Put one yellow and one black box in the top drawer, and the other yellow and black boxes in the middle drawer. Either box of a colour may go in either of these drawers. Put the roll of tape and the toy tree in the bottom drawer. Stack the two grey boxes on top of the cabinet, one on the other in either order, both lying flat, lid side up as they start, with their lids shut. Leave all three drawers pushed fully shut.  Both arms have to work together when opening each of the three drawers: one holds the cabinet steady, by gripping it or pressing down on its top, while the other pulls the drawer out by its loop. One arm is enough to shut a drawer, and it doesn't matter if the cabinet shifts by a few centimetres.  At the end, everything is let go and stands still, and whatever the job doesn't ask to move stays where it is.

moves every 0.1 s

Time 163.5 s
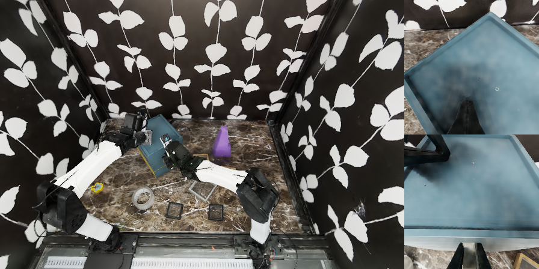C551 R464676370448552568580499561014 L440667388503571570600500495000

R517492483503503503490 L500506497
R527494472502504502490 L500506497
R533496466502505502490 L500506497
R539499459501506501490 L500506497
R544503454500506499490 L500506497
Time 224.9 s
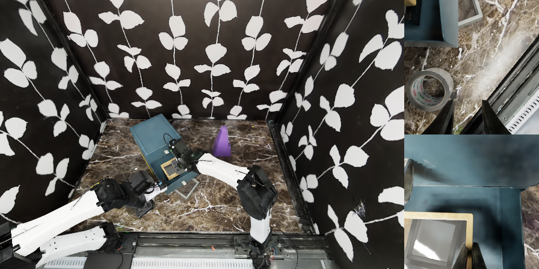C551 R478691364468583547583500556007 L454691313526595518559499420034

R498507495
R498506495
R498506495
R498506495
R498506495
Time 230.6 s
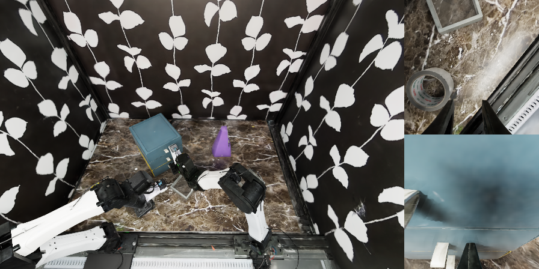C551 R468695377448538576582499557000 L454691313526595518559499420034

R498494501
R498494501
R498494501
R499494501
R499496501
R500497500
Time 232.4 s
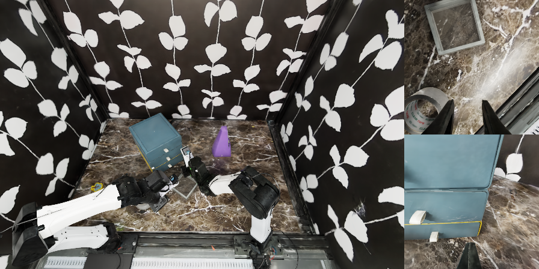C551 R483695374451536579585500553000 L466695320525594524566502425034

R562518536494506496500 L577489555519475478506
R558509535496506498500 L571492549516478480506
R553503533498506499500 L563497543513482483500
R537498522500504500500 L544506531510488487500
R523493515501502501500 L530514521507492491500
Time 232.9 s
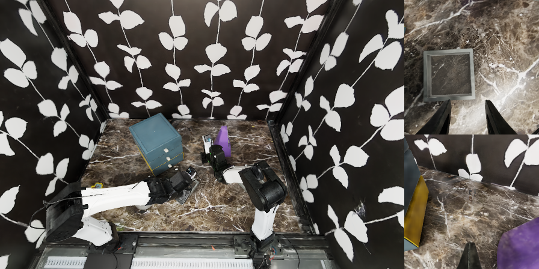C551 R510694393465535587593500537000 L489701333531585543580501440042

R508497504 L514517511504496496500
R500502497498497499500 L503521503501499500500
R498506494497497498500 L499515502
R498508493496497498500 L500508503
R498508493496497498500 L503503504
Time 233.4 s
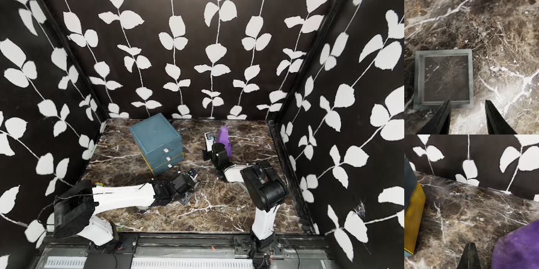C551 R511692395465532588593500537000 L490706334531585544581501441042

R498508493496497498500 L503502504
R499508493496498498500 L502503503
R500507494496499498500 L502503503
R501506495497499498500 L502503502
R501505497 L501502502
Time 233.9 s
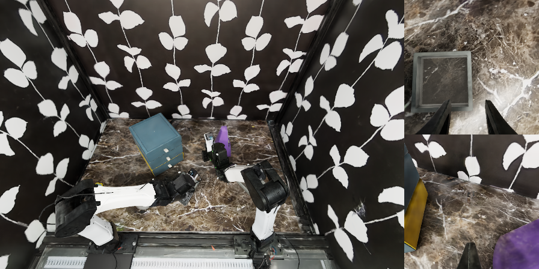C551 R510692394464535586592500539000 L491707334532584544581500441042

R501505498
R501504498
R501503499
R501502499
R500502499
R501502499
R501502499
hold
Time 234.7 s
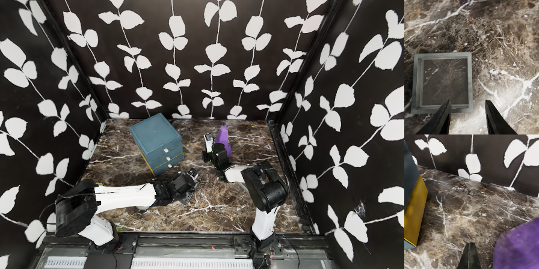C551 R510694393463536586592500539000 L491707335532584545581501442042

hold
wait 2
L509510510501498498500
L519520521502496496500
L517530519502497496500
L513530515502497496500
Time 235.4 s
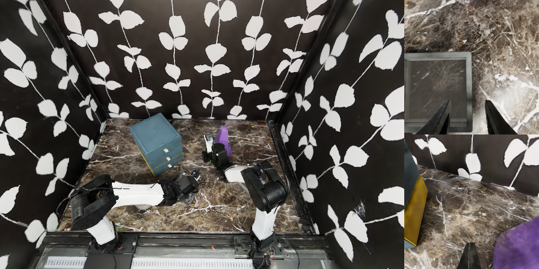C551 R510694393464536586592500539000 L493717337529585544582502443042

L509518509503498495500
L506515505502499496500
L504510503502499497500
L503507503501499497500
L498510499
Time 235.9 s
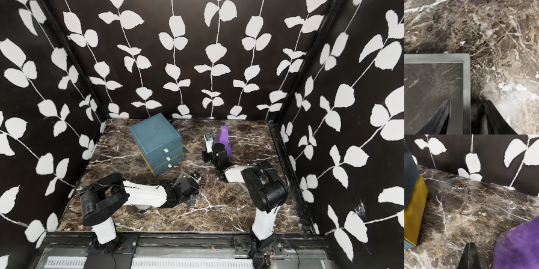C551 R510694393464536586592500539000 L495721339531582547583501444042

L494514495500500499500
L490519492499500500496
L487524489497500502500
L484527487495501504474
L483529484493502505476
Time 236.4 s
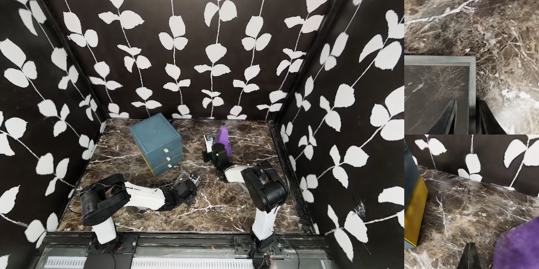C551 R510693393463536586592500539000 L495721341535576555584500446023

L484528482491503506485
L484528481490503508500
L484526481488503510484
L483524481488503511485
L484517483488502511492
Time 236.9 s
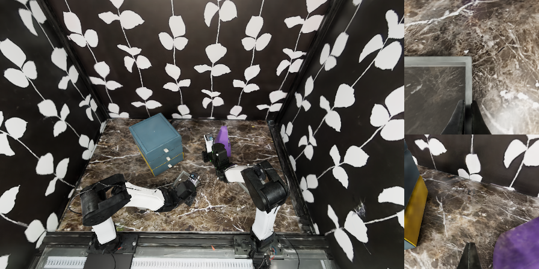C551 R510693393463536586592500539000 L495721341537575555584499445008

L486509486488502512493
L486504486488502512493
L486498485489502510493
L489490488490502508493
L493482491492502506493
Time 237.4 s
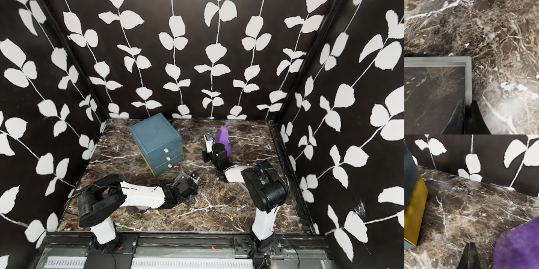C551 R510693393463536586592500539000 L494720339530582549583503444008

L499480496494501503493
L504477500497500499493
L506479502499500497493
L507481503499500496493
L507483503500500495493
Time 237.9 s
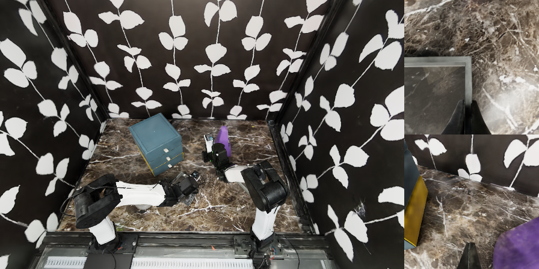C551 R510693393463536586592500539000 L493718338527585545582504443008

L507484503500500495493
L507484504500500495493
L507484504500500495493
L507485504501499495493
L505489502501500497493
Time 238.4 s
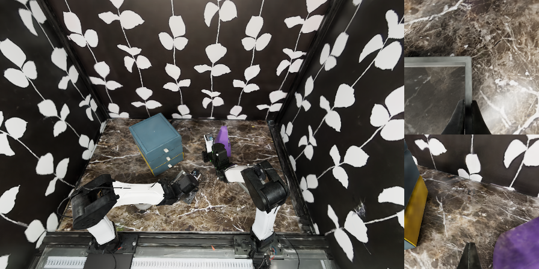C551 R510693393463536586592500539000 L494714339530584546582502443008

L502496500
hold
hold
hold
hold
L495485496498504502493
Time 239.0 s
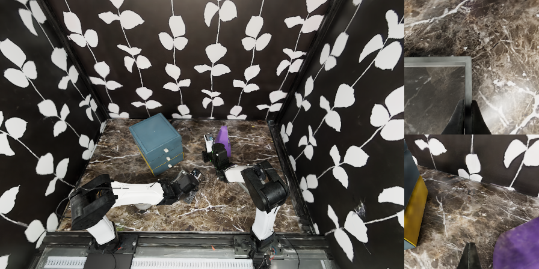C551 R510693393463536586592500539000 L494714338530584545582501443008

L488469491495508505493
L483448490495511505493
L479436490495513505493
L476432488496515506493
L473434486495516508493
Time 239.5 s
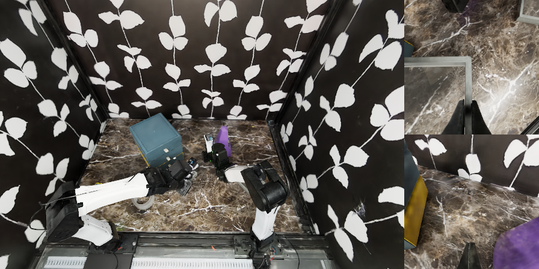C551 R510693393463536586592500539000 L491687338537584541576498435008

R491505491501502501514 L471437489495518508493
R483510483501504501506 L469439493495519507493
R469516471501502501506 L466452503495520506493
R460520464500500501500 L466463510495521506492
R456524460500499501513 L465475524496520504492
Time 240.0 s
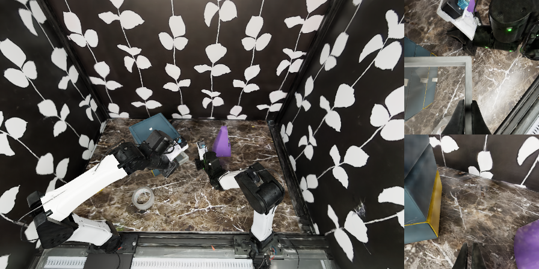C551 R499698383461535585591499542009 L479659344542583535566498425008

R455527457499498501511 L468481536497520501492
R452525457499497501515 L472494546497517501492
R451523459499496502510 L477501550498515500493
R454521464499496501513 L482507548498514500492
R457520469498496501508 L484509546498512500493
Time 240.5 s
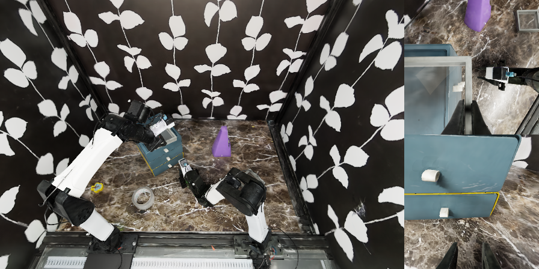C551 R479708363452539579585498553031 L465653367545584531560498420008

R463514483499497501508 L485512544499510500492
R468510493499497501505 L486514542500509500493
R479506507 L489519537501507499493
R487504514500501501500 L491521534503505498492
R492504511 L496526521502504498492
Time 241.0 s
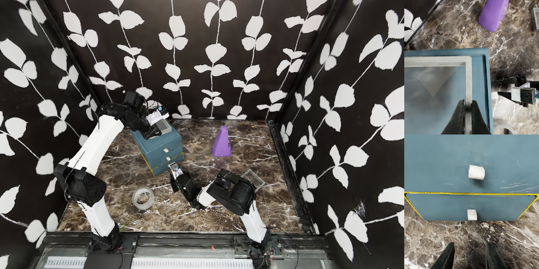C551 R469710361448538577583499556037 L458657382545584531558499418008

R495506507 L500528514501504498492
R497507504 L502528506499504499492
R498506504 L502521502499503499492
R498506504 L503512503500503499492
R498506504 L503507502
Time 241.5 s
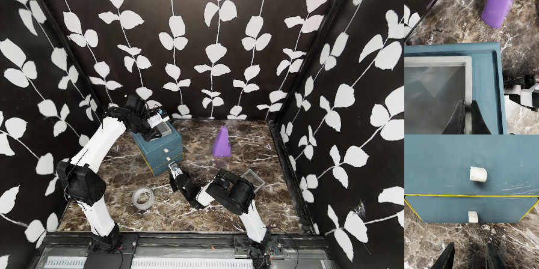C551 R468711362448537577583499556037 L457664384545584530557499418008

R498505503 L503506501
R499504501 L502506501
R500502500 L503506501
L503506501
L502506501
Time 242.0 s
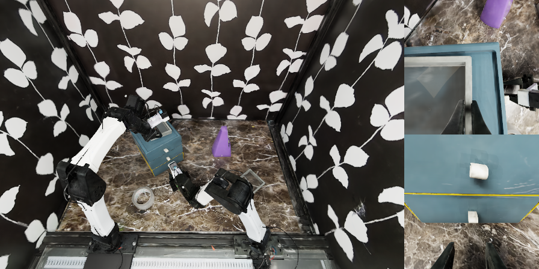C551 R468712363449538577583499556037 L457664385546584530556499417008

L502505500
L501505500
L501504499
L500504498
L500504498
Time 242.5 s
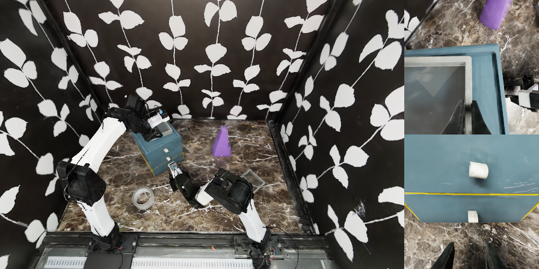C551 R468712363449539577583499556037 L458664385547583531555500416008

L500504498
L500504498
L499504498
L499503498
L499503498
L500503498
L500503498
L500503498
L499503498
L499503498
L500503499
L500502499
L500502500
L500501500499499500529
L500500500499499500529
L500499501500500500522
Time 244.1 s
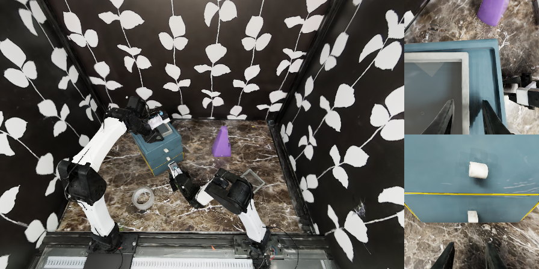C551 R468712363449539577583499556037 L457666384547584527555497417035

L501494504
L501487500501500498500
L501480496498500497500
L500467496499500496500
L500456498501499495500
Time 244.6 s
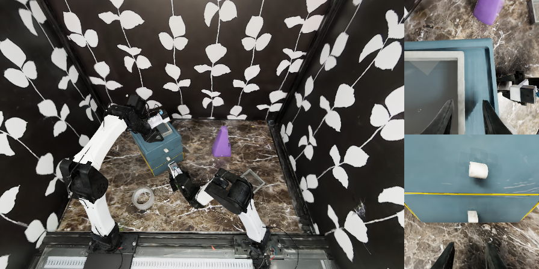C551 R468712363449539577583499556037 L458664382547585523555492417036

L494443498507498495500
L490437496511497496500
L481456496511494499489
L475475497511492501489
L469490490508491503480
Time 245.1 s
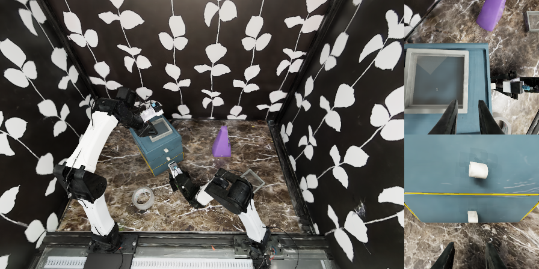C551 R468712363449539577583499556037 L452654380547584527559492420023

L466493487510490503486
L472492490513492503486
L477494494514493502493
L488500505515496501493
L494508513514497500500
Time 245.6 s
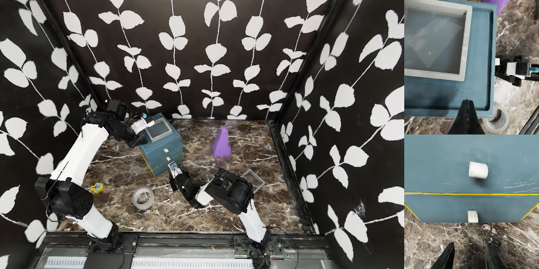C551 R468712363449539577583499556037 L444661372543586528565493424000

L497511516513498500500
L498509516513499500500
L497503513512499500500
L497510509507499501500
L496512507504499502500
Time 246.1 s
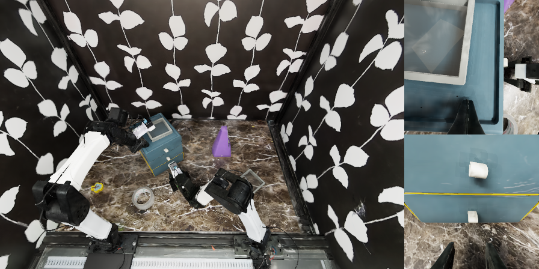C551 R468712363449539577583499556037 L444668373545583534565496424000

L496514504501499503500
L495515502499499504500
L494515502498498504500
L494515501498498505500
L494515501498498505500
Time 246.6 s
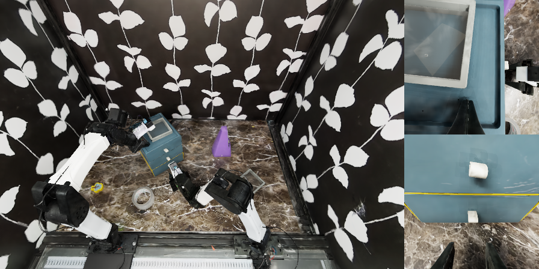C551 R468712363449539577583499556037 L444668373546581536565497424000

L494515500498498505500
L494514500497498505500
L494514500497498505500
L494514500497498505500
L494514501498498505500
R494506508499498499500 L494514501498498504500
R489512516497496497500 L494514500497498505500
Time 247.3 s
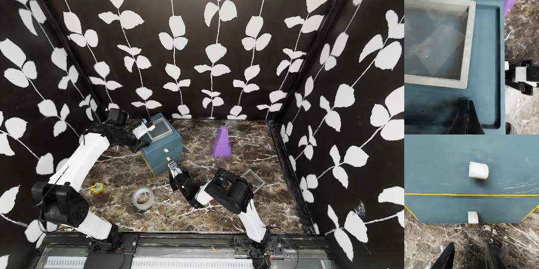C551 R467712364448539576583500556037 L444668373546581536565497424000

R487511520497497497500 L494514500497498505500
R489509517498497497500 L494514500497498505500
R490505511499498497500 L494514500497498505500
R491504508499498497500 L494514500497498505500
R493502507500499498500 L494514501497498505500
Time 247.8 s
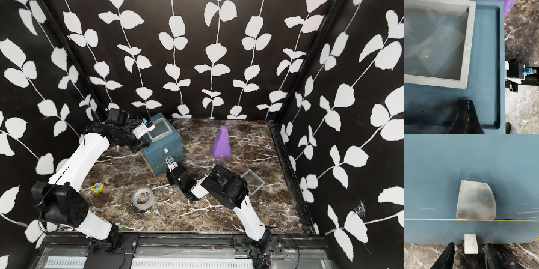C551 R463713371447539575582501557038 L444668373546581536565498424000

R495500506 L494514501497498505500
R497498504501500499486 L494513501498498505500
R498496502501500499486 L494514501498498505500
R499498501501500499468 L494514501498498505500
R500498501501500499476 L494514500497498505500
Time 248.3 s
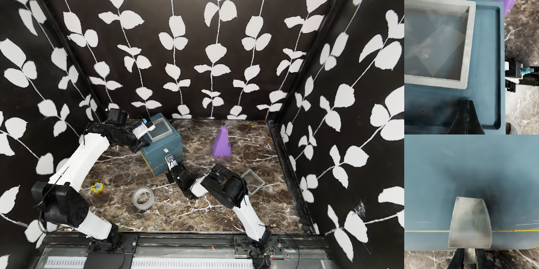C551 R462713373448539576583500556014 L444668374546581537565498424000

R499498500500499499488 L494514500497498505500
R499498499500500499487 L494514500497498505500
R499498499501500499487 L494514501497498505500
R500496497 L494513501497498505500
R502493496501501500490 L494514501497498505500
R508494489 L494513501497498505500
R514494483499502499490 L494513501497498505500
R524497472497503498490 L494513501497498505500
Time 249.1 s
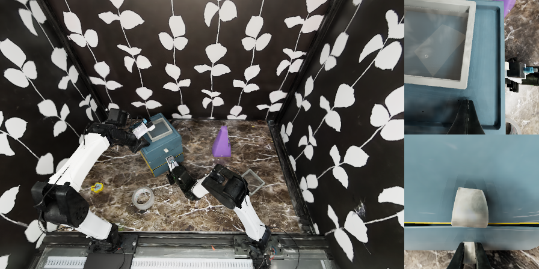C551 R463713371447539576582501557014 L444668374546581537565498424000

R530499465496504497490 L494513501497498505500
R537502456495504495490 L494513501497498505500
R541504451494505493490 L494513501497498505500
R544505449494505492490 L494514501497498505500
R545506449494505491490 L494513501497498505500
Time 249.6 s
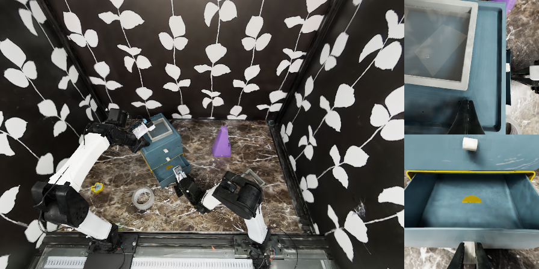C551 R475713353448546572582503557014 L444668374546581537565498424000

R543506454494505491490 L494513500497498505500
R542506459495505491490 L494513500497499505500
R537506466497505491490 L494514500497499505500
R535505472498504492490 L495514500497499504500
R528504480499504493490 L494513500497498504500
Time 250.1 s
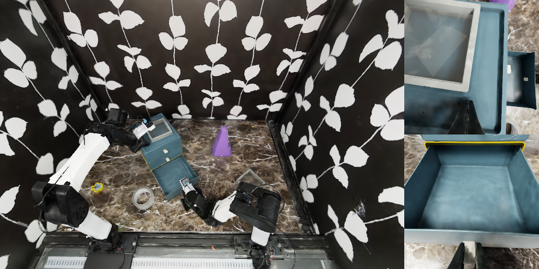C551 R484713338449552569582504557013 L444668374546581537565498424000

R522502485500503494490 L494514500497498505500
R516501493501503494532 L494514500497498505500
R513500498502503495532 L494514500497498505500
R515500496502503495525 L495501496496499504500
R517499491501502495500 L496487493495499504500
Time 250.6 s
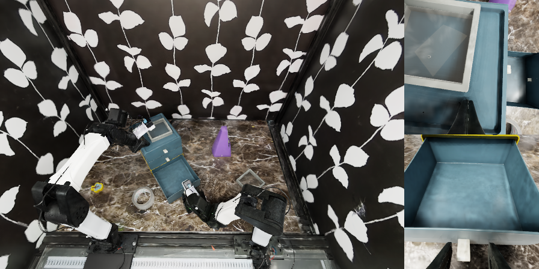C551 R488713335453554569583501556043 L444668374546581536565497424000

R517495487501501496500 L495474494496499504500
R515492484 L495461495499499504500
R512491486501500499500 L495462502504499503500
R510492487 L496470506506499503500
R510497492 L497483505505499503500
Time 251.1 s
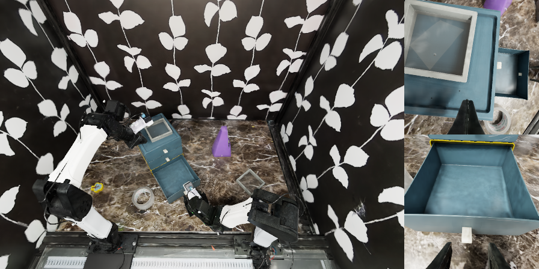C551 R490709331452553569582500557043 L443660372543585530565494425000

R509501494 L497488506505499502500
R509503496 L498486507506499502500
R508502496 L498483508508499501500
R508502496 L499483508508500501500
R507502496 L499483509508499501500
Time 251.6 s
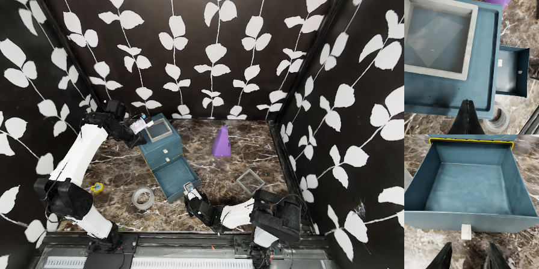C551 R491709331453554569582499557043 L443661372542586529566493425000

R506501497 L500484508508500501500
R503500498 L499488506506500500500
R502499499 L500493504504500500500
L500494502503500500500
L500495501
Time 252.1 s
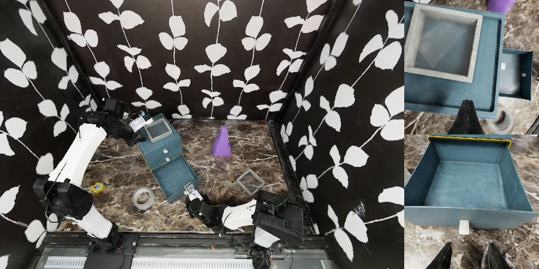C551 R492709330454554570583499556043 L442658374541585533566497425000

L500495501
L500496500
L500497499
L500498499
hold
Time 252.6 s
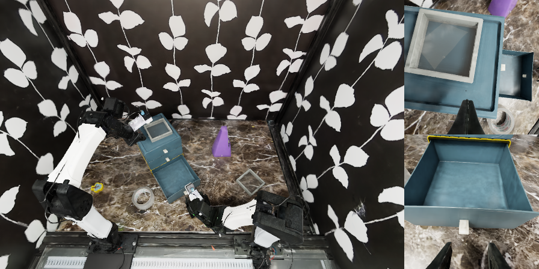C551 R492709330454554570583499556043 L442657374541584535566498425000

hold
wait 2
R513499490499500497500 L487501494503498498500
R527497481497501493500 L473501489506496496500
R533487479498501494500 L456508480508490495514
R533480483499501496500 L447512477509486494509
